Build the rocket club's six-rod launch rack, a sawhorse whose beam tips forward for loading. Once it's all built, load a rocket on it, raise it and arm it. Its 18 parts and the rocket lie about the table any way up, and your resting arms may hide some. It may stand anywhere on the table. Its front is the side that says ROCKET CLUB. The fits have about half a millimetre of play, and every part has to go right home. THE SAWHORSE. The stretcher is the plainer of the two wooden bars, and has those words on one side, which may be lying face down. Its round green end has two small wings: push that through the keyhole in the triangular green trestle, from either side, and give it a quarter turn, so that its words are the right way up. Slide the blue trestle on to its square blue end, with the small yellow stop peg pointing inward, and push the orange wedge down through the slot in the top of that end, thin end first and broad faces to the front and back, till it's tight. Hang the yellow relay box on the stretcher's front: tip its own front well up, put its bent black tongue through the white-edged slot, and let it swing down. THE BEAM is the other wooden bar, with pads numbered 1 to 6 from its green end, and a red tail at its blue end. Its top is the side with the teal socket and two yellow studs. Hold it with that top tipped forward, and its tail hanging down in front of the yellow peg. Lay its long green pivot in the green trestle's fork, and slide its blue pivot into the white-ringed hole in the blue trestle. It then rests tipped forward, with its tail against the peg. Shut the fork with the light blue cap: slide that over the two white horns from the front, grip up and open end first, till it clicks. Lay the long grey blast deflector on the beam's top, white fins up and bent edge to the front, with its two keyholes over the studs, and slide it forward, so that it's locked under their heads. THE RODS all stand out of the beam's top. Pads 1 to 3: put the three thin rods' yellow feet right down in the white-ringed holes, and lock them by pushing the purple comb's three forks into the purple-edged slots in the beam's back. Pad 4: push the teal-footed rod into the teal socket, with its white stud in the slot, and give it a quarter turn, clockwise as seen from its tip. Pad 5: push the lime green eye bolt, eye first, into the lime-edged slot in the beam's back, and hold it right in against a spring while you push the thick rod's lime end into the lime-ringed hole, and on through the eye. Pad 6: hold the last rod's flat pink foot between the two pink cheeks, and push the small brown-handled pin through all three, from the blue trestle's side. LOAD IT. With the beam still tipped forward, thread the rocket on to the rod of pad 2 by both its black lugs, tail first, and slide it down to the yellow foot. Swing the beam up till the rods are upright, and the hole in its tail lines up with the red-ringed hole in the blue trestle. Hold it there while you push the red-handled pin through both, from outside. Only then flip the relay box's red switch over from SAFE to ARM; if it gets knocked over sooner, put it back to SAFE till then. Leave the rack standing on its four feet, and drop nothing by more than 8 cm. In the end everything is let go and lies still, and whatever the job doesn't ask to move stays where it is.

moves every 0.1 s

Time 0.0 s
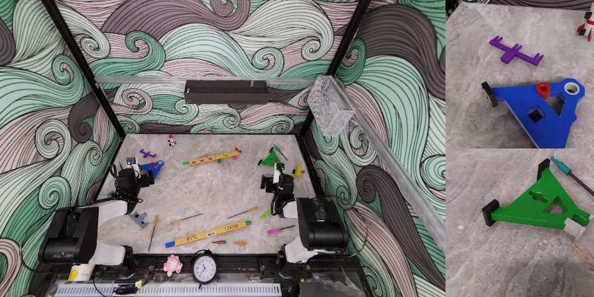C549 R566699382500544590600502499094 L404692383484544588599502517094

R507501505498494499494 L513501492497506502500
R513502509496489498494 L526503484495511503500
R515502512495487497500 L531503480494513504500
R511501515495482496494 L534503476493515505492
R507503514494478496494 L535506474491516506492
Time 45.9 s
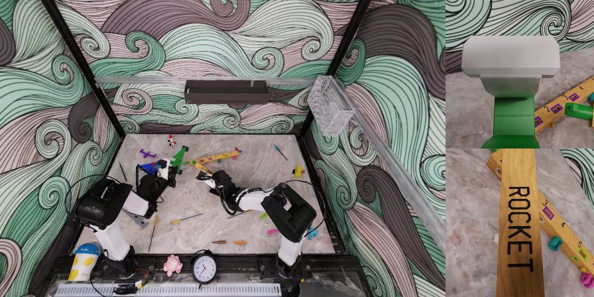C549 R492695379464551578547438563026 L446688388539511591592500461014

R480465500510479498490
R481464501509481499490
R482463501509482499490
R482462502509483500490
R484464501508485501490
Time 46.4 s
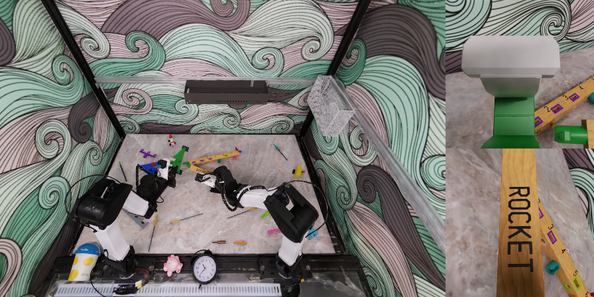C549 R488693380454552572529432568026 L446688388539511591592500461014

R487468500507489503490
R489470500506492505490
R491471500506495506490
R491470501506496507490
R492470502506497507490
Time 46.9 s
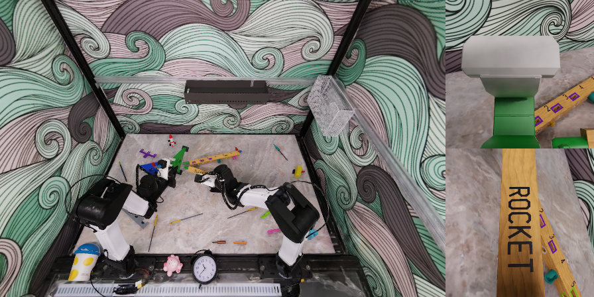C549 R487691379451552570523431568026 L446688388539511591592500461014

R493472502506498507490
R494480503504498505490
R496489503503499503490
R498496502
hold
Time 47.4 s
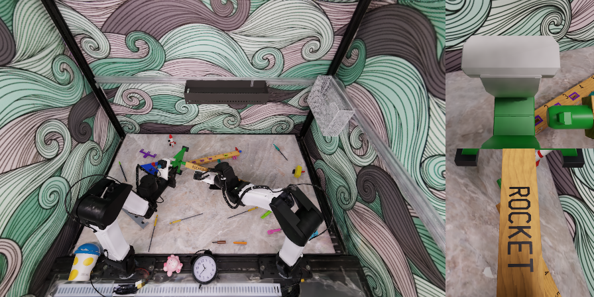C549 R485684379447547571525429566026 L446688388539512591592500461014

hold
R500502500
R501503500
R501503500
R501503500
R501503499
R501503500
R501503499
R501503499
R498504500
R496505500499500500490
R495506501
R494507503498501501490
R493507504
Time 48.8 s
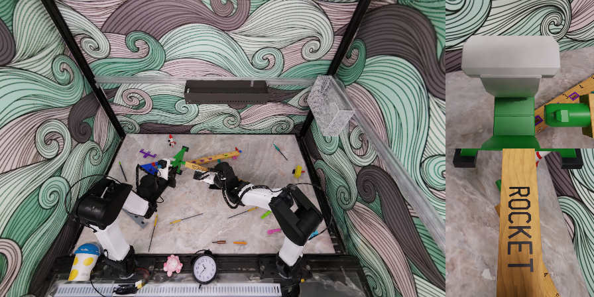C549 R485685380446546571525429566026 L446688388539512591592500461014

R492506505
R493504504
R494502502
R495502501
R495502501
R496502501
R496502501
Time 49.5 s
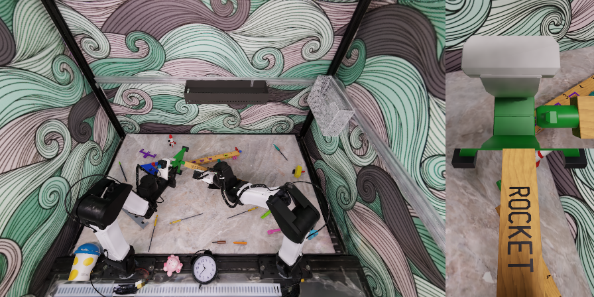C549 R484686381447546571526430566026 L446688388539512591592500461014

R496502501
R497502500
hold
hold
hold
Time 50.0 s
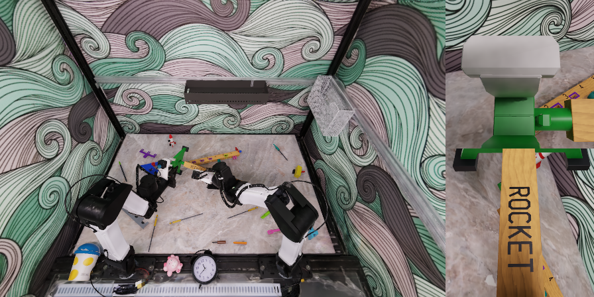C549 R483686381447546571527430566026 L446688388539512591592500461014

hold
R504500500
R507500500
R509500500
R508500499
R508500498
R504500498
R501500497
R500500498
R499500500
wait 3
R501502499
R501502499
R501502499
R501502499
R501502499
R501502499
R501502500
R501502500
R501502499
R501502499
R501502500
R501502500
R500502500
R499501500
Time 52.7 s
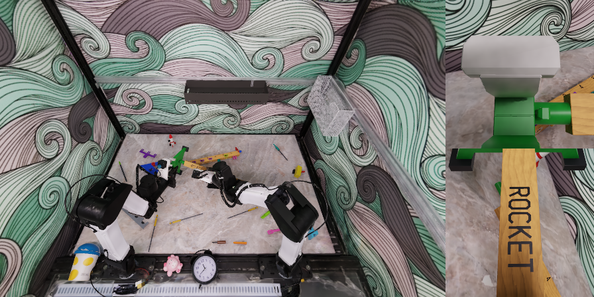C549 R483686381447546571527430566026 L446688388539512591592500461014

R498501500
R497500500
R497499501
R497498501
R495497501
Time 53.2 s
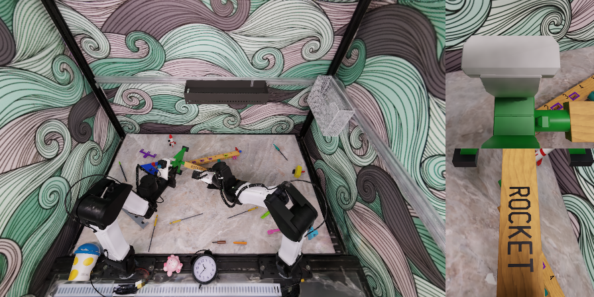C549 R483687381447547571526430567026 L446688388539512591592500461014

R494496502
R492495503
R491495502
R493495501
R494495500
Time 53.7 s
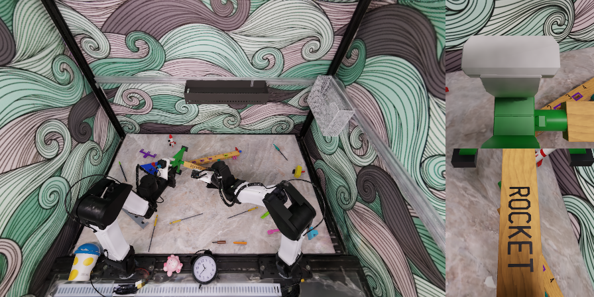C549 R482687382447548570526430567026 L446688388538512592592500462014

R494495500
R494495500
R494495500
R495496500
R496496500 L502500499
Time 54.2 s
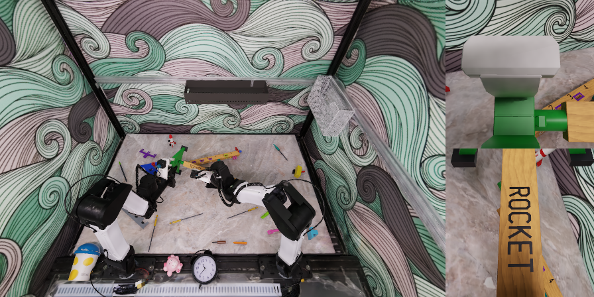C549 R482687382448548571526430566026 L445688389537512592593500462014

R497496500 L502500499
R497496500 L503500499
R497496501 L503500499
R498496501 L503500499
R498496501 L503500499
R498496500 L503500499
R498496500 L503500499
R498496500 L503500499
R498497500 L502500499
R498496501 L502500499
R498497500 L502500499
R503497500 L502500499
R506496500 L502500499
R507497500 L502500499
R509497499500499502490 L502500499
R512497498 L502500499
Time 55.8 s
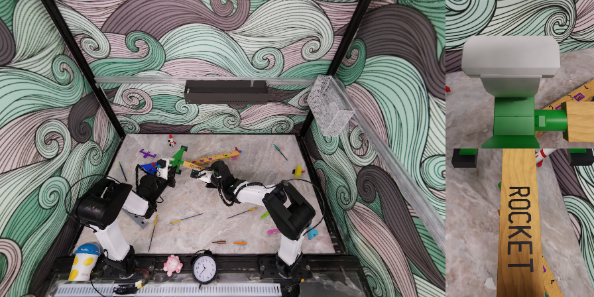C549 R482687382447548570526431567026 L445688389537511592593500462014

R513497497
R515496496501499501490
R516496496
R515495496
R513496496 L497500501
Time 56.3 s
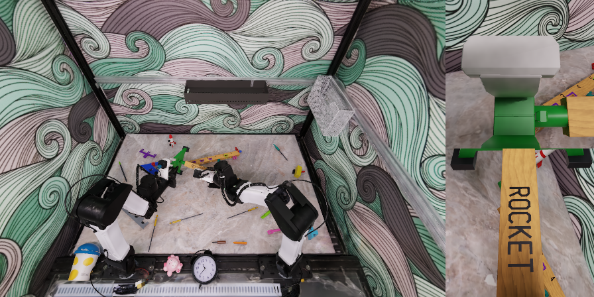C549 R483686382445547569527432568026 L447688388541511591591500459014

R511497497 L495500502
R513501497 L493501503500497500490
R513501497 L493501503499496501490
R513501497 L493501503500496501490
R510501497 L493501503500496500490
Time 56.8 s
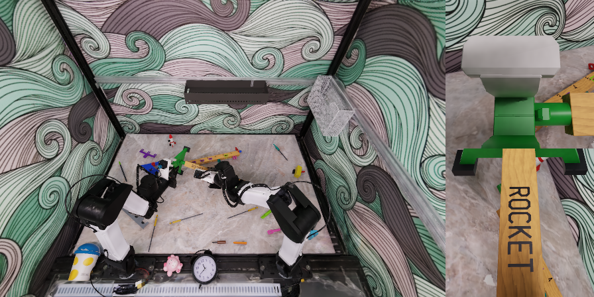C549 R484685381444545569527431567026 L448688388541511590591500458014

R507502499 L494501502
R506506500499501497490 L495501502
R505509500499501497490 L497501501
R504508499 L498501501
R503506499
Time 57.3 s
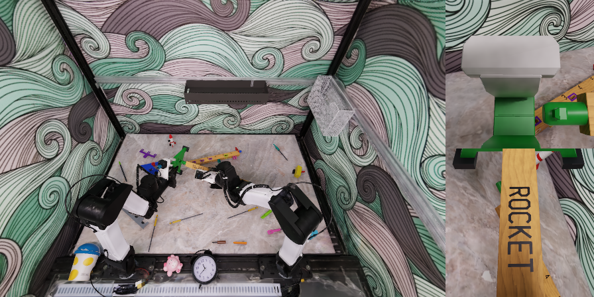C549 R485685381444545569526430567026 L447688388539511591592500461014

R502504500
R501503500
R501503500
R501503500
R500503500
R500503500
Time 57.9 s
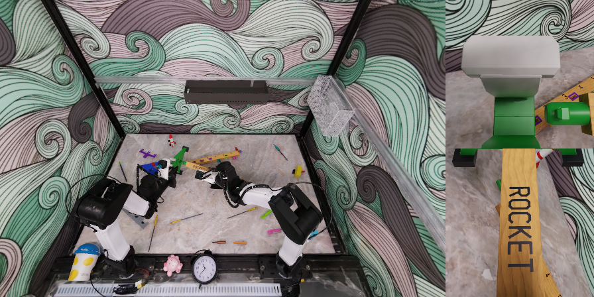C549 R486685381445546570526430567026 L447688388539511591592500461014

R500502500
hold
hold
hold
hold
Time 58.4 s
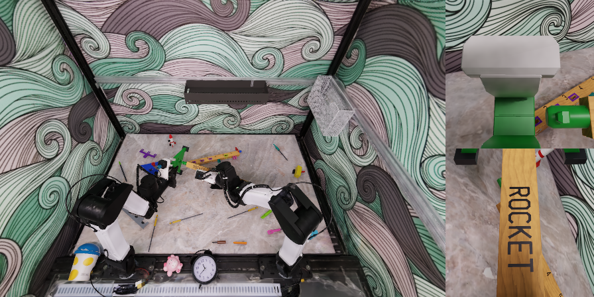C549 R486686380445546570526430567026 L447688388539511591592500461014

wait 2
R496500500
R493500501
R493500501
R492499503
R489497503500501501490
R490495503
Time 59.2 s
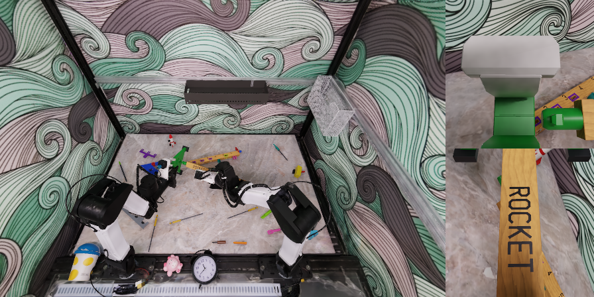C549 R485686381446547570526430567026 L447688388539511591592500461014

R492495502
R495497501
R495498501
R495497501
R495497501
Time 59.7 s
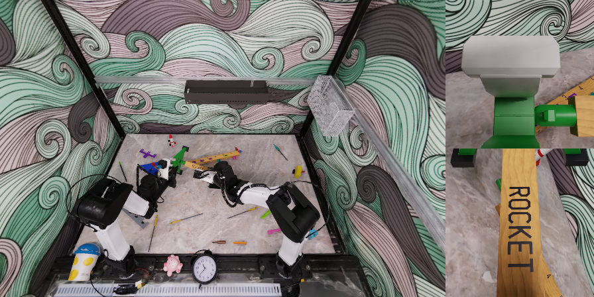C549 R484686381446547570526430567026 L447688388539511591592500461014

R497498500
hold
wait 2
R499501500
R498500500
R498500501
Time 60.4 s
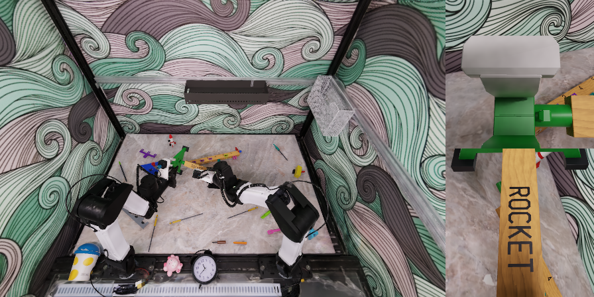C549 R483686381446546570527430567026 L447688388539511591592500461014

R497499501
R498498501
hold
R498499501
R497499502
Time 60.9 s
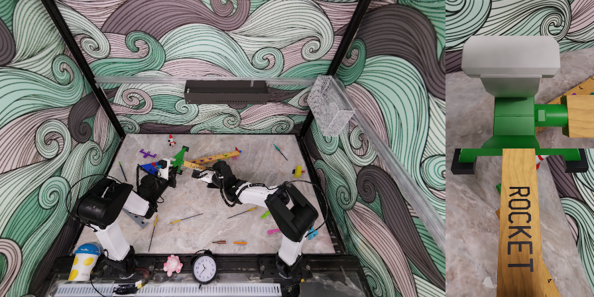C549 R482686382446546570527430567026 L447688388539511591592500461014

R496499502
R496499502
R497499501
R498499501
hold
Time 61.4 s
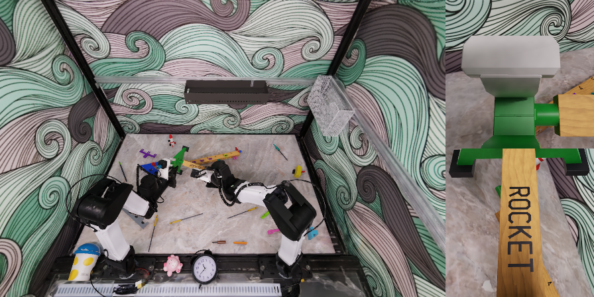C549 R481686382446546570527430567026 L447688388539511591592500461014

hold
R495499501
R492499503
R493499503
R493500503
R494500502
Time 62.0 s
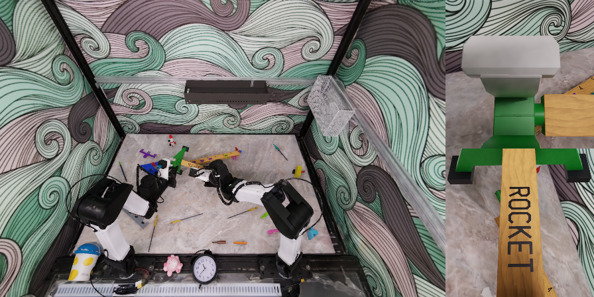C549 R479686383446546570527430567026 L447688388539511591592500461014

R493500503500501500490
R493500503
R493500503
R494500503
R497500502
